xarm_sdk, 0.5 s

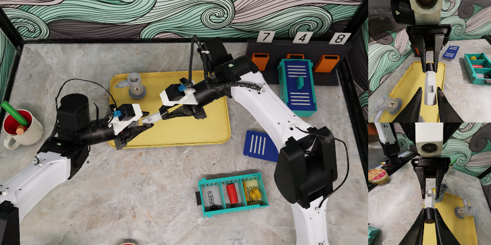R 365 45 195, -25 86 -45, 92 36 18, 19. L 353 93 179, 38 -88 -29, -92 -33 -20, 31. Camera 3 2 901, 43 -1 -90, 0 -100 0
right.set_servo_cartesian([365.0, 44.9, 194.9, 158.5, -61.0, 130.6])
right.set_gripper_position(172)
left.set_servo_cartesian([352.5, 93.0, 179.4, -145.9, -69.6, -102.6])
left.set_gripper_position(279)

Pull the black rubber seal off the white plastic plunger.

right.set_servo_cartesian([365.2, 44.1, 199.1, 156.4, -60.6, 132.8])
right.set_gripper_position(0)
left.set_servo_cartesian([351.4, 92.9, 178.4, -147.6, -69.7, -101.3])
left.set_gripper_position(281)
